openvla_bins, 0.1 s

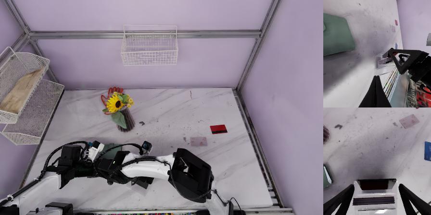R -72 255 822, 30 12 95, 88 35 -32, 91. L -218 264 819, 79 14 60, 60 -33 -72, 0. Camera 882, 0 -63 -78

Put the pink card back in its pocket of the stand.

127 128 128 128 129 129 254 128 128 128 128 128 128 0
